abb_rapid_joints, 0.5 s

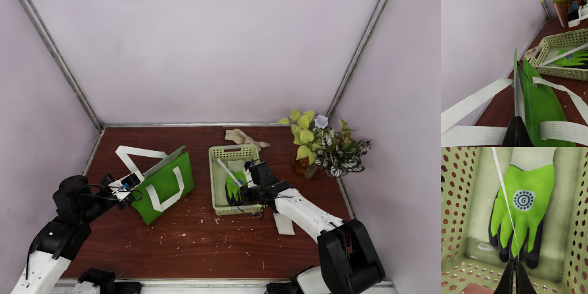R joints 25 83 49 -25 -5 14, 314 -149 85, 43 28 -86, 25 -95 -19, 1. L joints -11 41 43 -21 21 45, 265 192 289, 80 -53 -29, -58 -56 -59, 0. Camera -107 -59 885, 63 1 -77, 1 -100 -1
T_ROB_R: MoveAbsJ [25.0,82.8,49.2,-24.9,-5.4,14.3], vmax, fine, tool0;
T_ROB_R: g_MoveTo 1.3;
T_ROB_L: MoveAbsJ [-10.8,40.9,43.5,-20.8,21.1,45.2], vmax, fine, tool0;
T_ROB_L: g_MoveTo 0.2;

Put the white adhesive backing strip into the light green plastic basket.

T_ROB_R: MoveAbsJ [24.9,85.1,46.6,-20.8,-3.9,14.4], vmax, fine, tool0;
T_ROB_R: g_MoveTo 0.0;
T_ROB_L: MoveAbsJ [-10.8,40.9,43.5,-20.8,21.2,45.2], vmax, fine, tool0;
T_ROB_L: g_MoveTo 0.0;
